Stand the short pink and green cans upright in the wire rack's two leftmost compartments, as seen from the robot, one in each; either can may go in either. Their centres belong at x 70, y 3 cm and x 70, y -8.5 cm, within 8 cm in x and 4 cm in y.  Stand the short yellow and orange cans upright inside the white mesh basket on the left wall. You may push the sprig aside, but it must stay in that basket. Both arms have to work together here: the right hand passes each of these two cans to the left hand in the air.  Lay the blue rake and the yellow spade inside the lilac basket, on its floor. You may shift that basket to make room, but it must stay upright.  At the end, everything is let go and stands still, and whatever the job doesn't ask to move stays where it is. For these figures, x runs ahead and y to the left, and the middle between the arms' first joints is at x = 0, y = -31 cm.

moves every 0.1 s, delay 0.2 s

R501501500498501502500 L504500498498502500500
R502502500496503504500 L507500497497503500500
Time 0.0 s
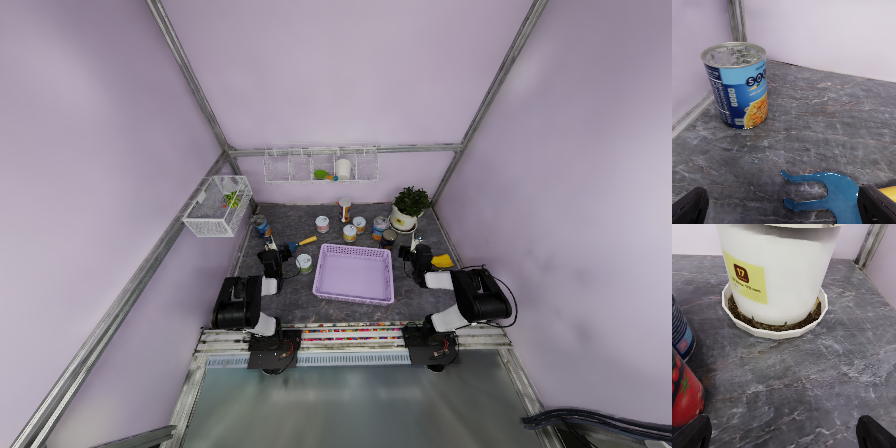C551 R593703380516541590599492486089 L424697377472531591595497531089

R504502499492507510488 L516499491492507500500
R506498500490511515488 L523497486489511501500
R509493497488515519484 L531499480485515501500
R511494492486518520490 L534504475482517501500
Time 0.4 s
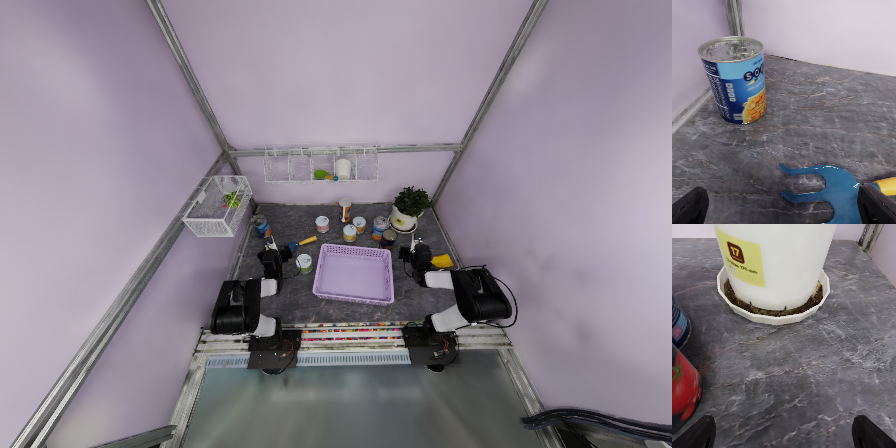C551 R594706379516549586599495484081 L425697375474534590596498528089

R512499485482522522488 L537511471478518501500
R513503481479524522493 L538512469476519501500
R516503478478527522493 L542512468474521501500
R518502476477530522500 L543511467473522501500
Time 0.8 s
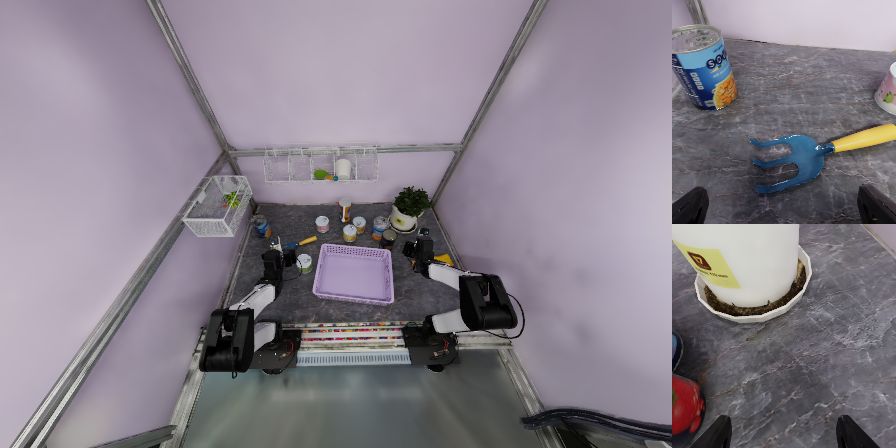C551 R597704379519565574593512465062 L437695368490547588599501511089

R520502473476534522500 L546510464472523502500
R519503471474536522500 L546508462471524502500
R519506467472539521500 L535507465475520502500
R518504463471540521500 L524505470480515502500
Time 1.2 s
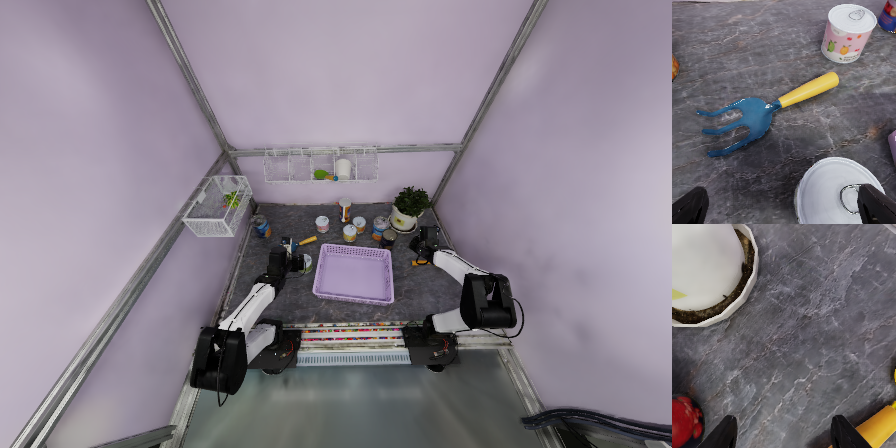C551 R602702376523579557577520440059 L450695361507563577600501491089

R516500460471541519500 L512507477486509502500
R514496457471542517500 L506505485491505502500
R508495460475534512500 L503502492495503501500
R504495463479527509500 L502498497498502501500
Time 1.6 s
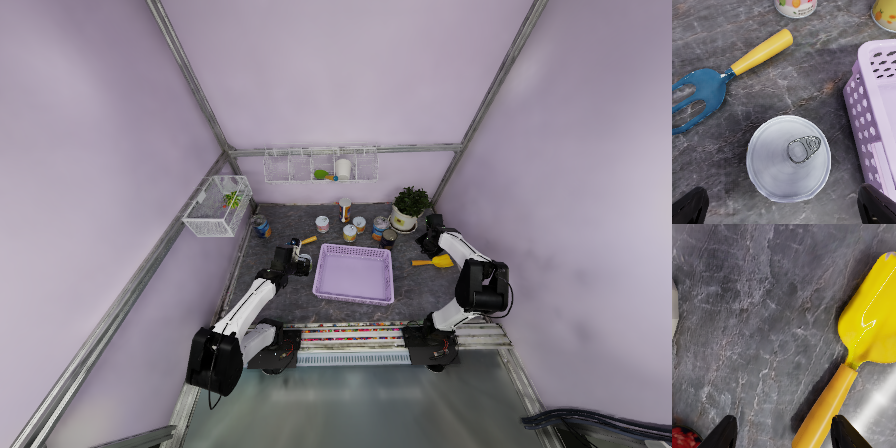C551 R610701371522595524540514409059 L457697353516577562597499476089

R500497469485517506500 L502495499
R499498478490510503500 L502495500
R499498485493506502500 L502495501
R499498490495503501500 L502497500
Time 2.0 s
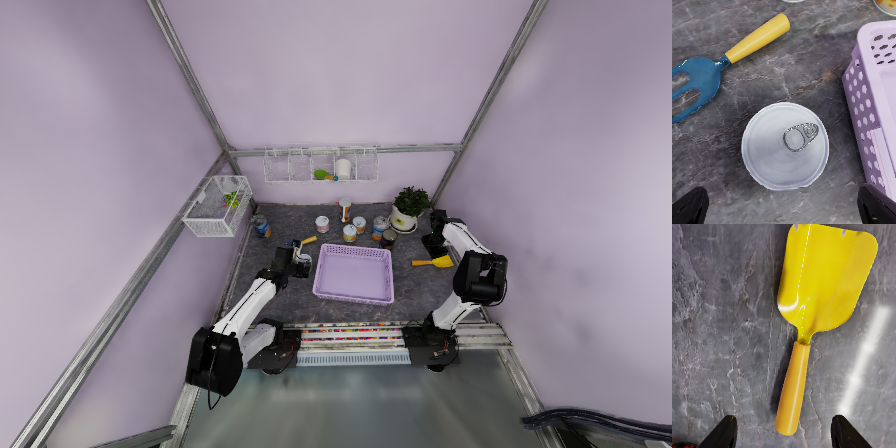C551 R611700365518598508521504402059 L457697353515578561597500476089

R500497493496502500500
R500497494497502500500
R501498495497501500500
R501499496
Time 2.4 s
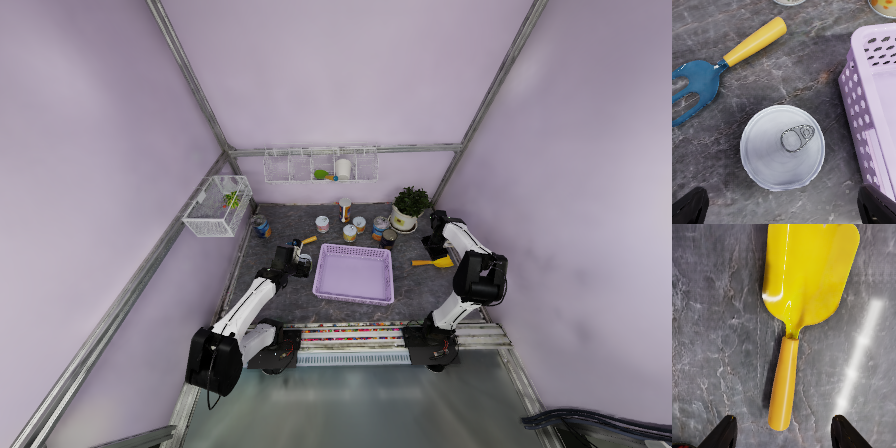C551 R611700363517598504518501402059 L458696353516578561597500475089

R501499498
hold
hold
hold
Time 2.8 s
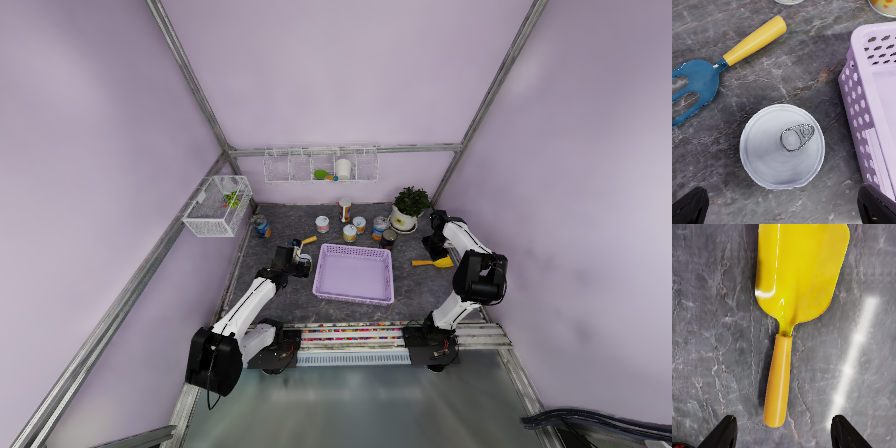C551 R611699362517599502517499401059 L458696352516578561597500475089

hold
R502505501501502499500 L500504501
R503511502501504499500 L500509501
R505524503500509499500 L500521503
R506537503500513499500 L500533503
R507541501500512499500 L501538507
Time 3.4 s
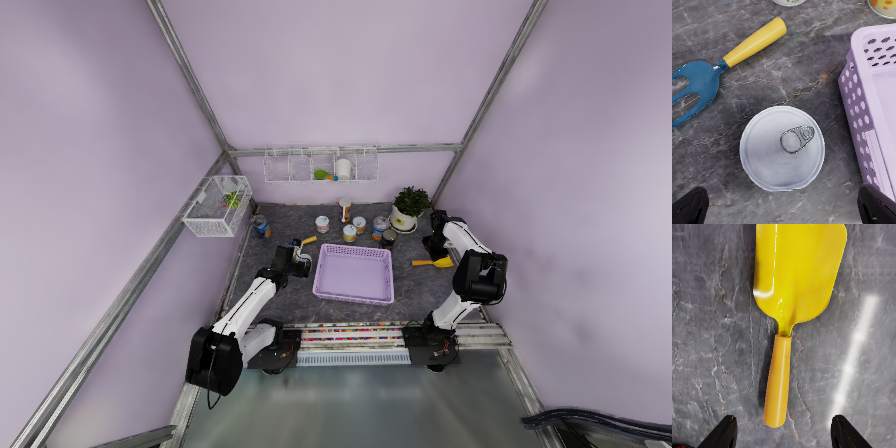C551 R611700362517599501515499401059 L458696353516577561597500475089

R507538501501509499500 L502532513
R507530503502505499500 L504518520
R507526504503503498500 L505510521504500499500
R505521502 L503506516503500499500
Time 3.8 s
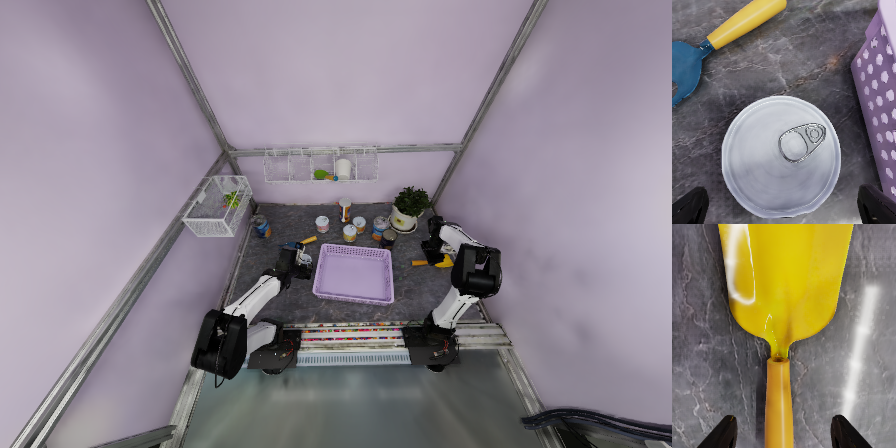C551 R613711362516599498505497400059 L458707355516580558597500474089

R503517500 L502502513503499499500
R502511500 L501498510503499499500
R502508500 L501496508503499499500
R502507498 L500497505
